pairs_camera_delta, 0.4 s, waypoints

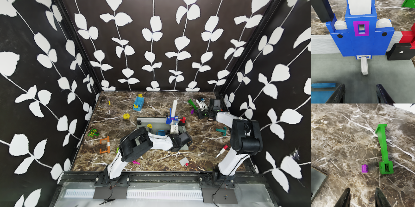R 325 63 980, -31 -3 95, 91 -31 29, 32. L 120 195 906, 1 -30 96, 100 4 0, 43. Camera 883, 1 -63 -77

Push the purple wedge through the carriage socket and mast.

R: position x=+2 y=-5 z=-1 rotation rx=+1.5 ry=+0.6 rz=+0.2 grip=-1 | L: position x=+0 y=+0 z=+0 rotation rx=+0.0 ry=-0.1 rz=+0.0 grip=+1
